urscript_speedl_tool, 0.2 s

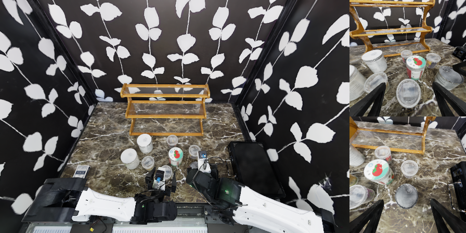R 124 661 229, -8 67 74, 99 0 11, 92. L -43 670 209, 20 24 95, 98 1 -21, 93. Camera 797, 1 77 64, 100 -1 0

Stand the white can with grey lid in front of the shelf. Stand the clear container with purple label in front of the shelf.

halt
